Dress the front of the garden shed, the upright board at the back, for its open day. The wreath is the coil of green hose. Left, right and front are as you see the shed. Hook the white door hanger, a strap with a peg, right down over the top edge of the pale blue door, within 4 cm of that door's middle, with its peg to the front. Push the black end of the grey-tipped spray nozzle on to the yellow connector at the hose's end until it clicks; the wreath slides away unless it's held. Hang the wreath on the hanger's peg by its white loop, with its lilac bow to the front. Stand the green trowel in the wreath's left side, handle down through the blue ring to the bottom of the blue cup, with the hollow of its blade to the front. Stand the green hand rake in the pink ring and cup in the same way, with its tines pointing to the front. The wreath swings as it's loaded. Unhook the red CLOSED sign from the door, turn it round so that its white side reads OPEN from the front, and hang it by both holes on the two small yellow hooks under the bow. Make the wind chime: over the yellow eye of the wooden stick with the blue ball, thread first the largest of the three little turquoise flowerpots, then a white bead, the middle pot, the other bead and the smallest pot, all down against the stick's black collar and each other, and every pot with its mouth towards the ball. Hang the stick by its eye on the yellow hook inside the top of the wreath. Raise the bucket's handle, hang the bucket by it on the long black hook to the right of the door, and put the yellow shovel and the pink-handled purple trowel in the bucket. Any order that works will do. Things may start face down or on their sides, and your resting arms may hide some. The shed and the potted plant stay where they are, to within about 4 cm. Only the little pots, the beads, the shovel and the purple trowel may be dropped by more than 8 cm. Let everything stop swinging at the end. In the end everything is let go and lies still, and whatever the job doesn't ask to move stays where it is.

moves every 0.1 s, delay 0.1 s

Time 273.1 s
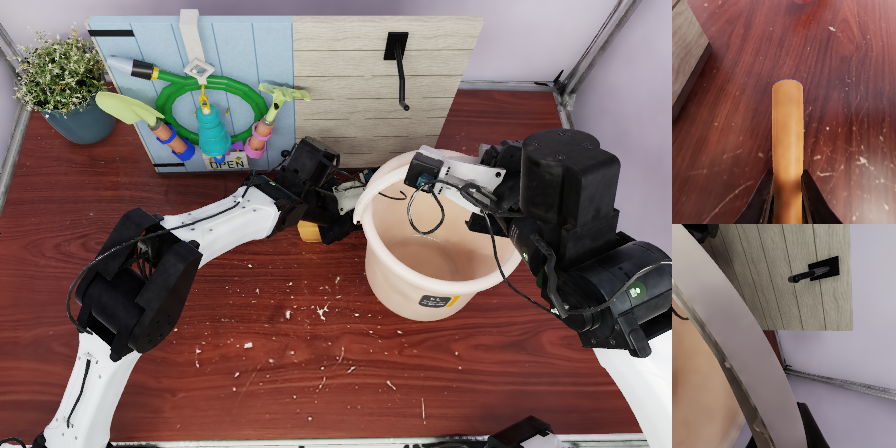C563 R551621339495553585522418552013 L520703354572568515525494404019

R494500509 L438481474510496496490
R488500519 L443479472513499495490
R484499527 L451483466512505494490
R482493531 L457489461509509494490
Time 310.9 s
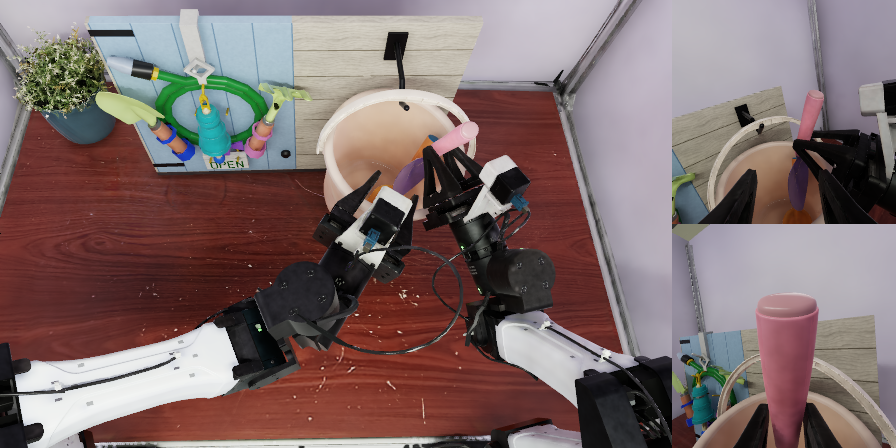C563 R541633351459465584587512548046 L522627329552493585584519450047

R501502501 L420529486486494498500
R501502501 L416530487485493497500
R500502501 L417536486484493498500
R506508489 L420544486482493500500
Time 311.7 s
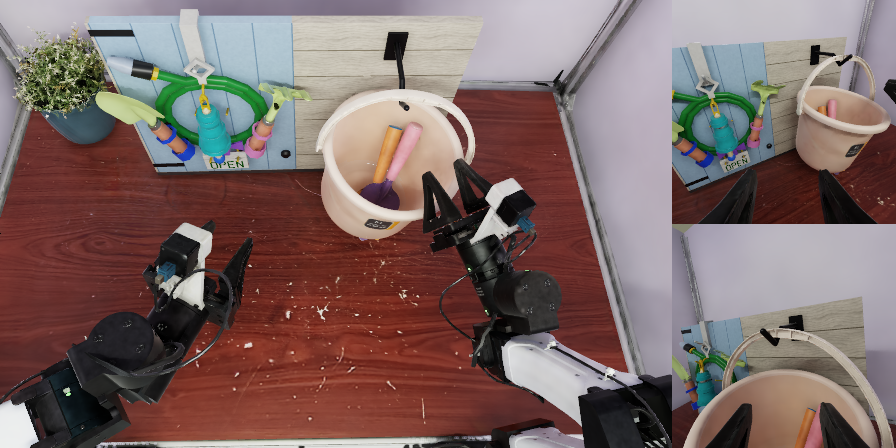C563 R547638344460468586588514546047 L470639319540509591592500460047

R536472487503498500500 L485536492488501506500
R534474495500497499500 L499529496491502506500
R528478499497495499500 L501525497493502505500
R512488502496493500500 L500518498496501503500
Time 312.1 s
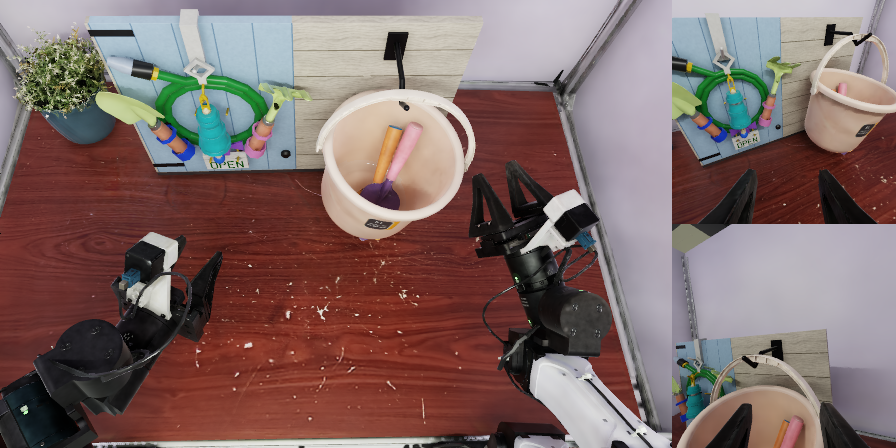C563 R561629340463462585589511544047 L466644317540516590591500459047

R502496502496493500500 L499515498496500502500
R495501501496494500500 L499513499497500502500
R496499501498497500500 L499507499
R498498502 L499503500
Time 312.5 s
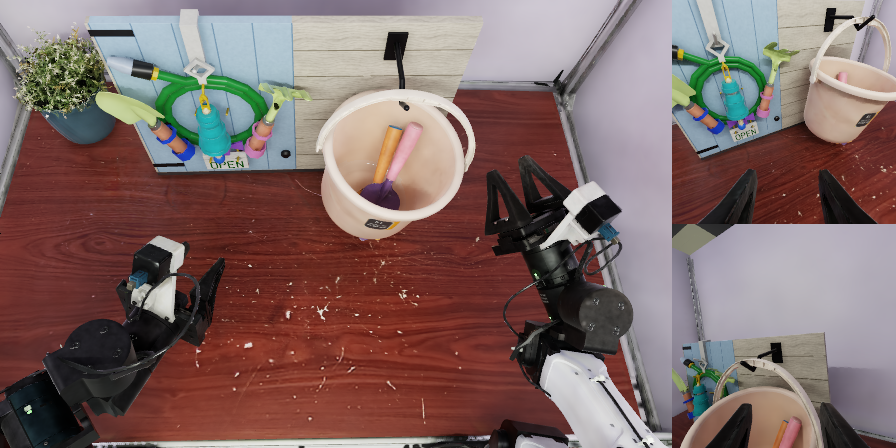C563 R561629340459465584587512548047 L466648317540520589591500459047

R499497502
R500496502
R500496501
R499498500
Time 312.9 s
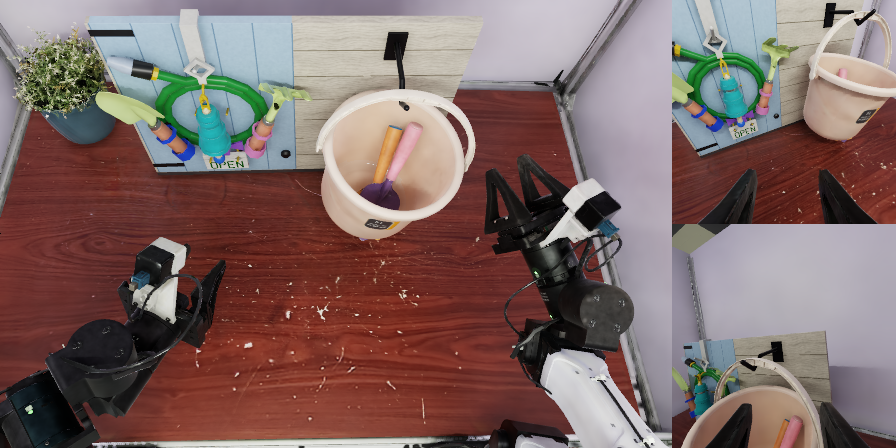C563 R561628341459465584587513548047 L466649317540521589591500459047

hold
hold
hold
hold
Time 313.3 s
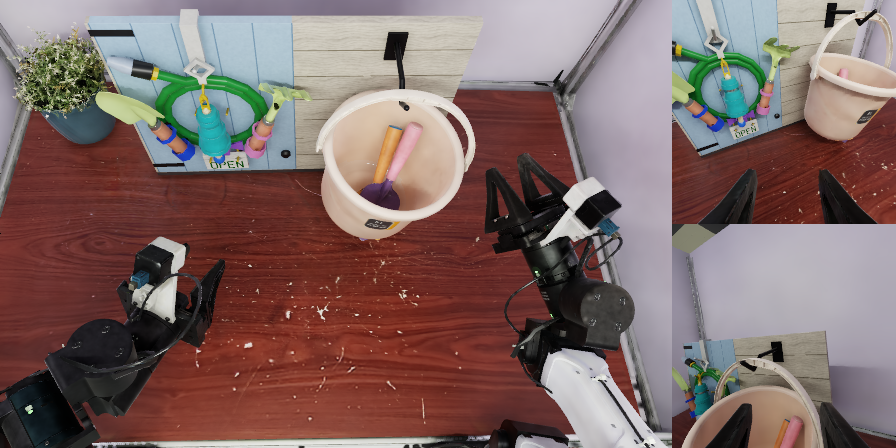C563 R561628341459465584587513548047 L466649317540521589591500459047

hold
hold
hold
hold
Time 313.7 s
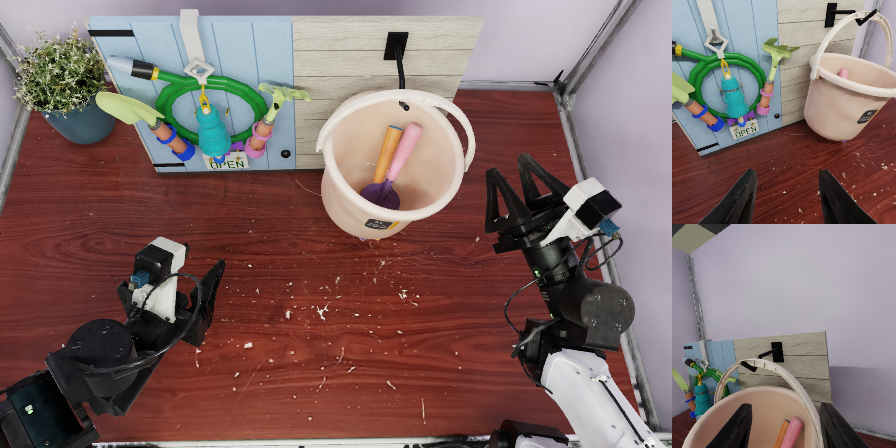C563 R561628341459465584587513548047 L466649317540521589591500459047

hold
hold
hold
hold
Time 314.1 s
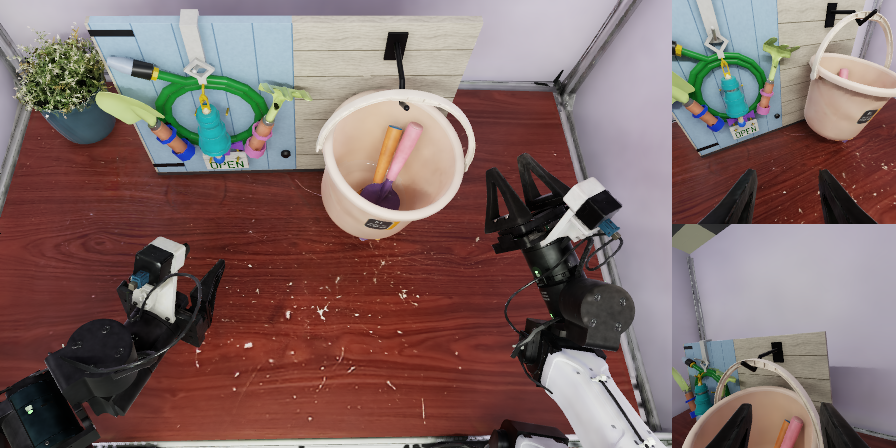C563 R561628341459465584587513548047 L466649317540521589591500459047

hold
hold
hold
hold
